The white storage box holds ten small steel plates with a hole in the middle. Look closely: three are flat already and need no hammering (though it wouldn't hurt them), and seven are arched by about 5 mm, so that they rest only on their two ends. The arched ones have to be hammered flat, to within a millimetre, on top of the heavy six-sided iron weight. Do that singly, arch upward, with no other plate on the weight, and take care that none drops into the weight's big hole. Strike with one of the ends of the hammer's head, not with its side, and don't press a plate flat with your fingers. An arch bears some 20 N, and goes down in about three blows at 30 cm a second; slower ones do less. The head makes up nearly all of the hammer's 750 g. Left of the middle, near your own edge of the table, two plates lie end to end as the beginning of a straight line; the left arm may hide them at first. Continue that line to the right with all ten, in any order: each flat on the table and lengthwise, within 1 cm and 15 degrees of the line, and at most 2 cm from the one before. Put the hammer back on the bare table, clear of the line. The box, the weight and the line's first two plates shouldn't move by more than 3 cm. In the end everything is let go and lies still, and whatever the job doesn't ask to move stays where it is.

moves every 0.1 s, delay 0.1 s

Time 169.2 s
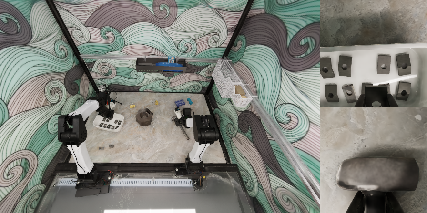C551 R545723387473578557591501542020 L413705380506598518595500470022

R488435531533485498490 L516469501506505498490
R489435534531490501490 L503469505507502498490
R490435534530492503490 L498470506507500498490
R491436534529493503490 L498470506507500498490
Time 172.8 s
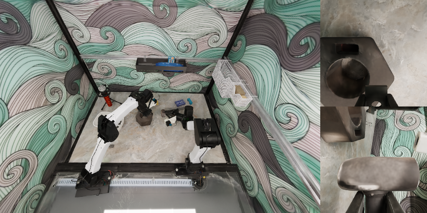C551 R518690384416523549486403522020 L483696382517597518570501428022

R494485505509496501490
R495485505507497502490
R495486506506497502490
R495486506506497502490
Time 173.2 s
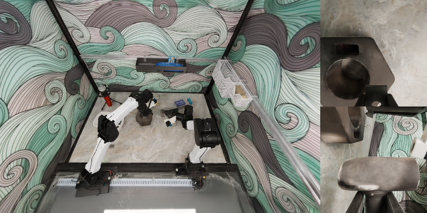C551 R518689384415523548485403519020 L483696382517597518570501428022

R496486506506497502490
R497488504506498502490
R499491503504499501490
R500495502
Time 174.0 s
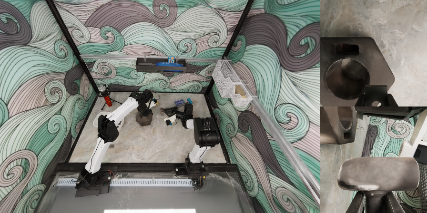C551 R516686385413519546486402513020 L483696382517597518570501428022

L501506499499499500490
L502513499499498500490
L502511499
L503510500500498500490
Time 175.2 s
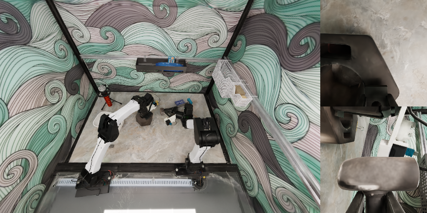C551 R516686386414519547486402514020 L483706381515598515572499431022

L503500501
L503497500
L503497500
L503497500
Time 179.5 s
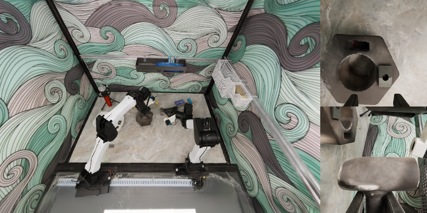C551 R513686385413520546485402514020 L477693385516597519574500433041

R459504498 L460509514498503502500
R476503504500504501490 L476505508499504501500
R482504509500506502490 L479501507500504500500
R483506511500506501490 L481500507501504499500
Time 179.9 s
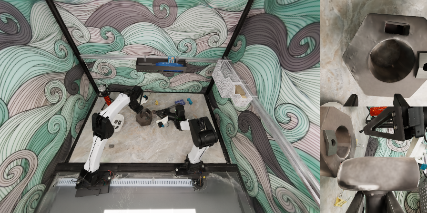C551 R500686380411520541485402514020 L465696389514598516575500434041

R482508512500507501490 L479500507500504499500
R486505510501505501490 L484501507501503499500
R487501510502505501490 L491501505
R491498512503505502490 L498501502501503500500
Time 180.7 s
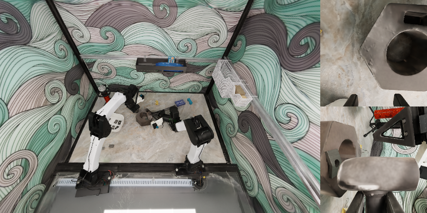C551 R492691379412523542484403519020 L459696391515597516573500432041

R490492515505504503490
R490490515506504503490
R493489516506504503490
R495487516507504503490
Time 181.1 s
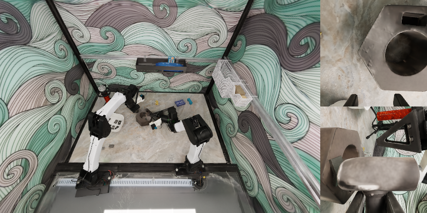C551 R489692378412524542483404520020 L460696391516597517573500431041

R497486517507504503490
R498486517507504503490
R497486517507504503490
R497486516507503503490
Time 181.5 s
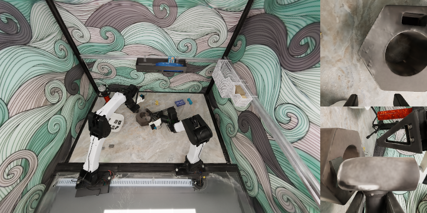C551 R489692379413524543483403520020 L460696391516597517573500431041

R497487514507503503490
R499490509505502503490
R500494505503501502490
R500497502
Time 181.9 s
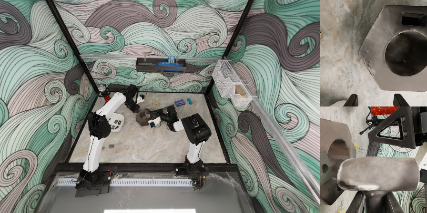C551 R489689383413520546486402515020 L460696391516597517573500431041

hold
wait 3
R497498501
R494496502500500499490
R495495502
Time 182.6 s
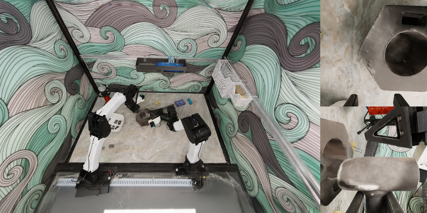C551 R488688383413518546487402514020 L460696391516597517573500431041

R496497501499500497490
R499516498497500501490
R500533497496500504490
R500546497495500508490
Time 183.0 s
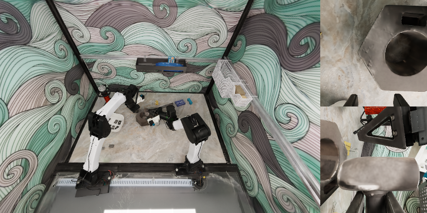C551 R487688385413516547489401512020 L460696391516597517573500431041

R502553493494500510490
R503521490497500505490
R504489489499499498490
R505477488497500490490
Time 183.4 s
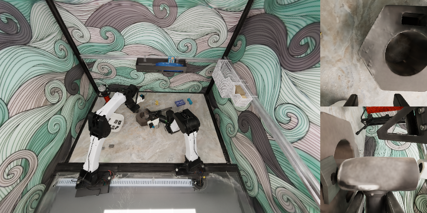C551 R486697386412510547496401514020 L460696391516597517573500431041

R505465489499500488490
R504487491500500494490
R502521493497500500490
R501553495493500504490
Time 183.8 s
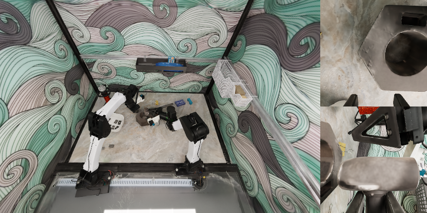C551 R486686385412510547493401509020 L460696391516597517573500431041

R502565493490499506490
R504529490494499502490
R504490489498499496490
R505478489497500489490
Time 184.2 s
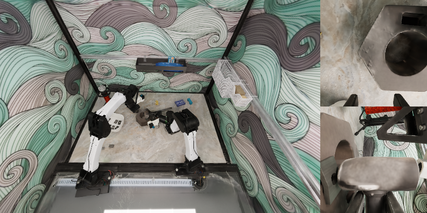C551 R486697386412509547497401514020 L460696391516597517573500431041

R505465489499500486490
R504489490499500493490
R503523493496500499490
R502554495492500503490
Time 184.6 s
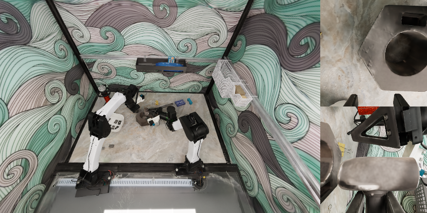C551 R486686385412509547494401508020 L460696391516597517573500431041

R502567494490500506490
R504529491494500502490
R504490490498500496490
R505478490496500489490
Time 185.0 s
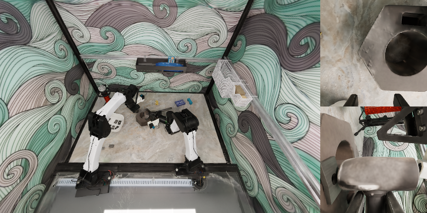C551 R486697386412508546498401513020 L460696391516597517573500431041

R505466490498500486490
R504489491499500493490
R503523494496501499490
R502555495492501503490
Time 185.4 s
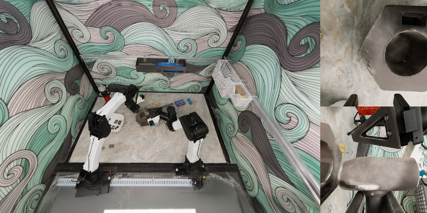C551 R486686385412509546494401508020 L460696391516597517573500431041

R503567494489500506490
R504530491493500501490
R504491491498501496490
R505479490496501489490
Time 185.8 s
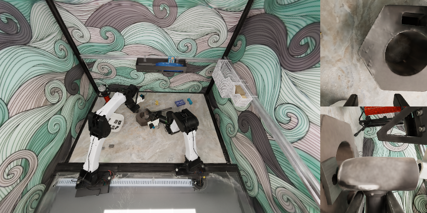C551 R486697386411508546498401513020 L460696391516597517573500431041

R505467491498501486490
R504490492498501492490
R503523493495500499490
R502555495492500503490
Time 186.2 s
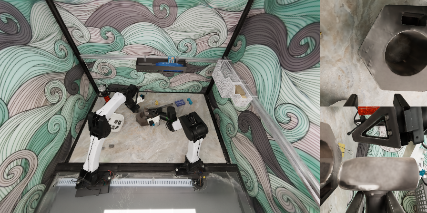C551 R486686385412509546494401509020 L460696391516597517573500431041

R503567494490500506490
R504544491493500505490
R504506490496500500490
R505493490494501491490
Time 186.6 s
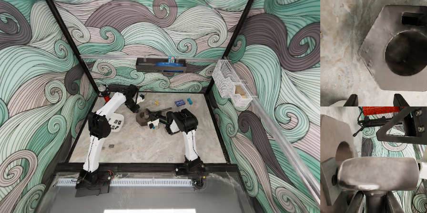C551 R486698386411504546501401510020 L460696391516597517573500431041

R505480490494501487490
R505467491498501485490
R505477492499501488490
R503497494497501490490
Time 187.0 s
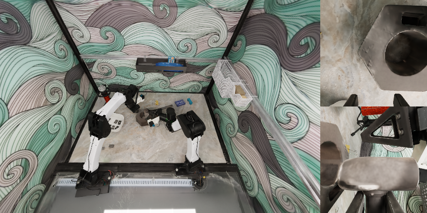C551 R486685385412510546493401509020 L460696391516597517573500431041

R503515496494501492490
R503520495493501493490
R502514495496501495490
R502508496498501496490
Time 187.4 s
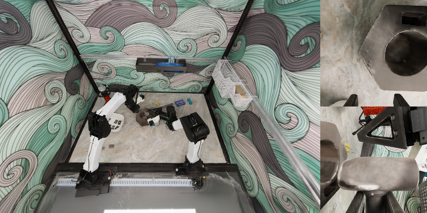C551 R487688385413516546489402513020 L460696391516597517573500431041

R502505496499500497490
R502503496
R501499496
R501497496
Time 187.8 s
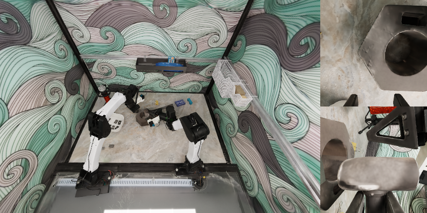C551 R487690384414520546485402515020 L460696391516597517573500431041

R501496497
R500497498
R500498499
hold
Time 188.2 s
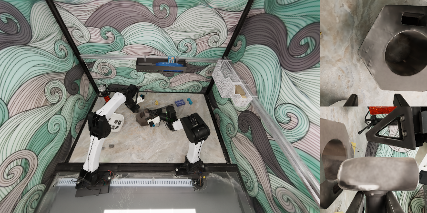C551 R487689384414520546486402515020 L460696391516597517573500431041

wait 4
R499513500499500505490
R499527500498500508490
R499542500497500512490
R500554501494500512490
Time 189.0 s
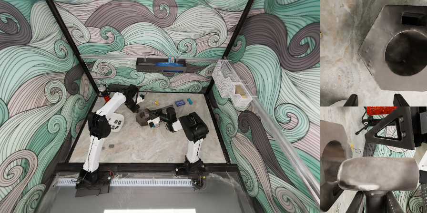C551 R487694384412514546491401514020 L460696391516597517573500431041

R501537500496500510490
R502507500497501502490
R502492499495501493490
R502479500495502488490
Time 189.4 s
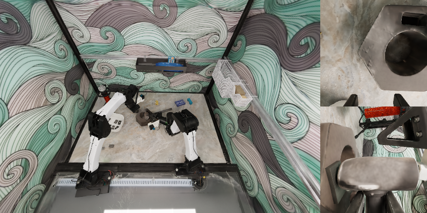C551 R486697383411508545498401513020 L460696391516597517573500431041

R503467501498502486490
R503481502498502489490
R501502505495502491490
R500520507493503493490
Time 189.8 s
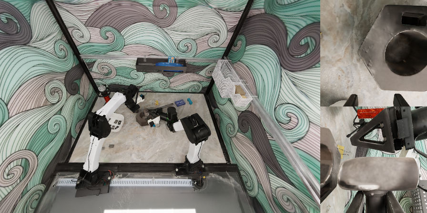C551 R487683382411511545491401507020 L460696391516597517573500431041

R501525507492503494490
R500517507495503496490
R500513507496502497490
R499511507497502497490
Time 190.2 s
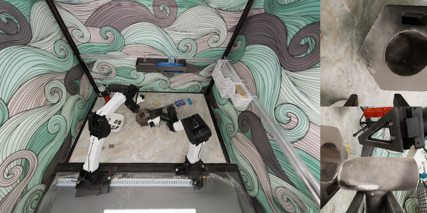C551 R487687382413517546487402513020 L460696391516597517573500431041

R499507506
R498502504
R498497502
R498496501
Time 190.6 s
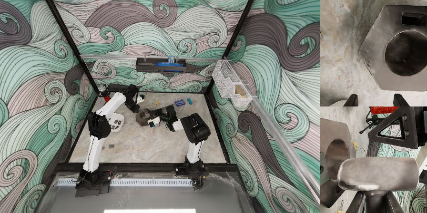C551 R487690383414521547485402516020 L460696391516597517573500431041

R499497500
hold
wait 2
R514498500
R528497500
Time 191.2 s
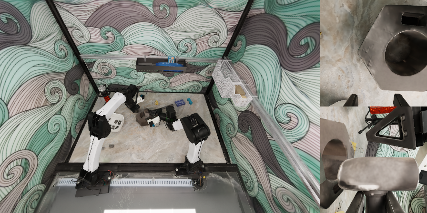C551 R487689384414520546485402515020 L460696391516597517573500431041

R538497499 L513501494500500500492
R547497499 L525502488500501500492
R547497494 L536503482500501500495
R542495488500496500490 L543501481
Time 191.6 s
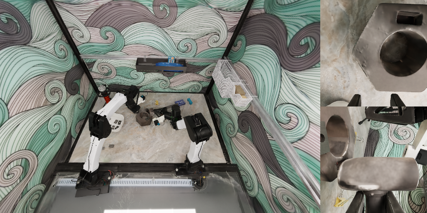C551 R501689388415519550486402514020 L464697387516598514571499430034

R526496484499495500490 L531498489
R522499483498494499490 L524497493503497499500
R521503483496495499490 L519498495503497499500
R522505483495495499490 L518499495503497500500
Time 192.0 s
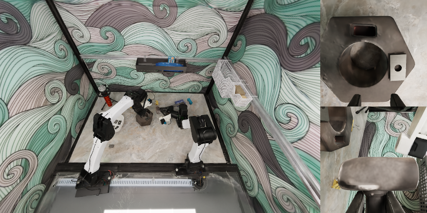C551 R509686388415517549486402511020 L474698382516598514570498429034

R519505485495496500490 L516498496503497500500
R511505485495497500490 L516501496503498500500
R503505484495496500490 L512504498503498500500
R500505483494496501490 L509506500503498500500
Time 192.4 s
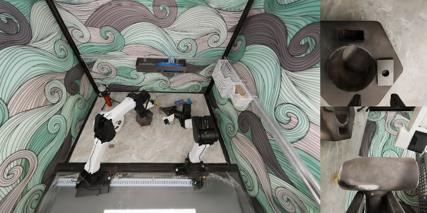C551 R514686388415518549485402510020 L479699379516598514570499429034

R500505484494496501490 L508504501503498499500
R500505484494497501490 L509502502503499499500
R500505485494497501490 L509501502503499499500
R500505487495498500490 L510501501503499499500
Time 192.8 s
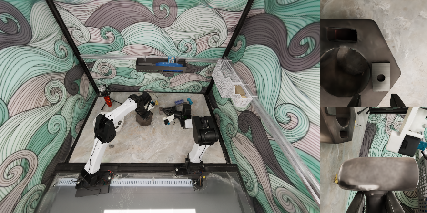C551 R514686386414518548486402511020 L480702379516598515571499429034

R501505492496498500490 L509502501503499499500
R501505496497499500490 L506502501
R501504499 L504499502503499499500
R501503500 L503496503503499499500
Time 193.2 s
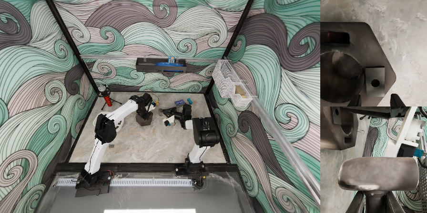C551 R514687384413519546486402514020 L481704378516598514571499429034

R501502500 L504495504503499499500
L504495504503499500500
L503496503
L503496502
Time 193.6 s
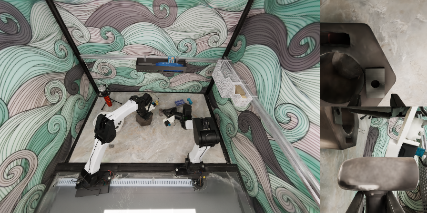C551 R514687384413519546486402514020 L482703378516597515571499430034

L502496503
L501496503
L501497502
hold
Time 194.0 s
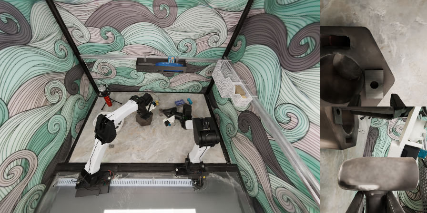C551 R514687384413519545486402514020 L483702379516597517571500430034

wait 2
L501505502499499500500
L502509503
L503512504499498499500
L502516503
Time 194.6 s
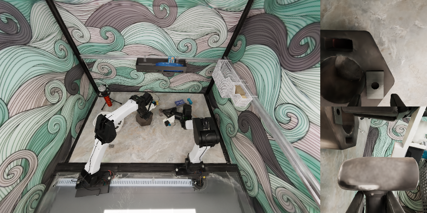C551 R514687384413519545486402514020 L483701380517597519572500431034

L501520502
L499523500497499502500
L498527499497500502500
L497530497496500503500
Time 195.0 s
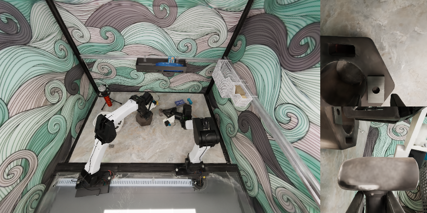C551 R514687384413519545486402514020 L484701381519596521573501431034

L497529496496500503500
L498523498497500502500
L498521498497500502500
L498519497496500502500
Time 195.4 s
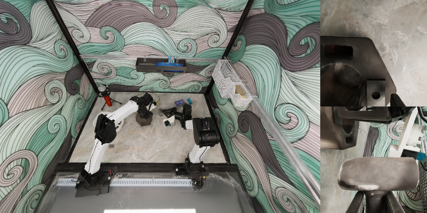C551 R514687384413519545486402514020 L484704381519596521573501431034

L497519496496500503500
L497519496496500503500
L497519496496500503500
L497517496496500502500
L498514497497500502500
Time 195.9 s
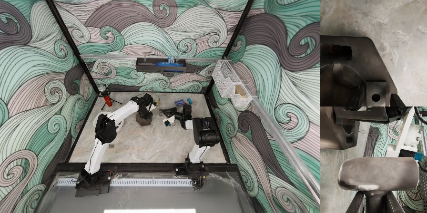C551 R514687384413519545486402514020 L484706380517597519573500431034

L499507499
L499503500
L500503500
L500503500499500500479
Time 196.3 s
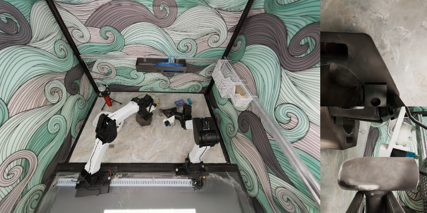C551 R514687384413519545486402514020 L483707380517597518573500431034

L500503500499500500479
L499503500499500501488
L499503500499500500492
L499503500499500500492
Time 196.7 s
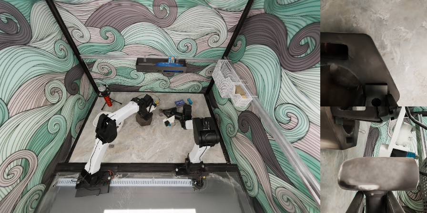C551 R514687384413519545486402514020 L484707380517597518573500431022

L499503500499500500492
L494490495499504500490
L490477491499508500490
L480480480499512500490
L472483470500515500490
L465485464500516499490
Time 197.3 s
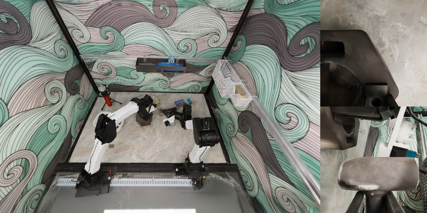C551 R514687384413519545486402514020 L480707376517597515567500426022

L466487467501516498490
L469489472503517496490
L470490472503517496490
L470492470502517497490
